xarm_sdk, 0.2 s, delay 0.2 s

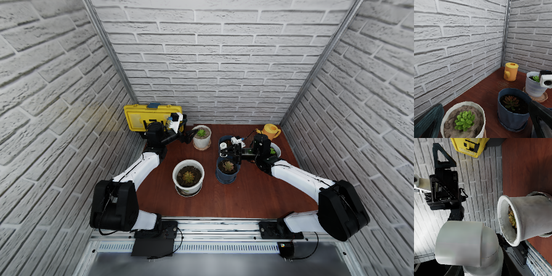R 299 -22 245, 12 98 -17, -9 -16 -98, 36. L 426 150 314, 64 -77 -2, -77 -64 3, 93. Camera -52 65 802, 63 -1 -78, 0 -100 1
right.set_servo_cartesian([298.9, -21.9, 245.1, -100.0, 4.2, -7.8])
right.set_gripper_position(322)
left.set_servo_cartesian([426.0, 149.7, 313.8, 130.4, -87.8, -0.5])
left.set_gripper_position(833)

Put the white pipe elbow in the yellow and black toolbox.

right.set_servo_cartesian([299.6, -0.2, 290.7, -90.2, -0.1, -0.2])
right.set_gripper_position(0)
left.set_servo_cartesian([333.3, 72.5, 293.2, 173.7, -89.5, -72.2])
left.set_gripper_position(836)
